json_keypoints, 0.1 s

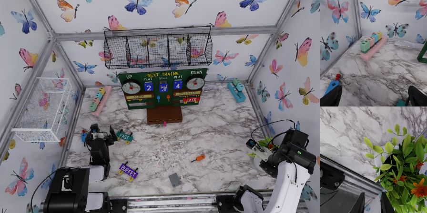R 125 -402 185, 20 -18 -96, 63 -73 27, 25. L 345 344 120, 93 26 -25, 27 -96 2, 94. Camera -89 36 945, 57 0 -82, -3 -100 -2
{"right": {"points": [101.3, -380.1, 300.3, 110.7, -385.5, 178.7, 139.0, -418.0, 190.5]}, "left": {"points": [233.2, 312.8, 150.5, 360.7, 288.9, 121.5, 329.8, 398.6, 119.3]}}

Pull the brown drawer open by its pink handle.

{"right": {"points": [95.2, -377.2, 303.6, 98.7, -381.1, 181.6, 127.2, -415.2, 192.0]}, "left": {"points": [233.3, 312.8, 150.6, 360.7, 288.9, 121.7, 329.8, 398.6, 119.4]}}
